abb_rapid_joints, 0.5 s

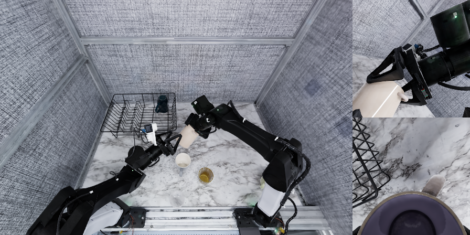R joints 36 108 99 -54 -2 67, 369 -27 186, 36 28 -89, -43 -80 -42, 84. L joints -30 70 19 58 17 -44, 283 75 260, 66 -74 12, -62 -44 65, 95. Camera -61 65 795, 64 0 -77, 0 -100 0
T_ROB_R: MoveAbsJ [35.7,108.3,98.8,-53.8,-1.9,66.7], vmax, fine, tool0;
T_ROB_R: g_MoveTo 84.3;
T_ROB_L: MoveAbsJ [-30.3,69.6,19.0,58.0,16.7,-44.1], vmax, fine, tool0;
T_ROB_L: g_MoveTo 95.0;

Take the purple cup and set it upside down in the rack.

T_ROB_R: MoveAbsJ [30.5,110.0,106.3,-60.3,-19.3,75.3], vmax, fine, tool0;
T_ROB_R: g_MoveTo 43.3;
T_ROB_L: MoveAbsJ [-38.9,69.8,12.6,66.9,7.1,-46.2], vmax, fine, tool0;
T_ROB_L: g_MoveTo 94.8;
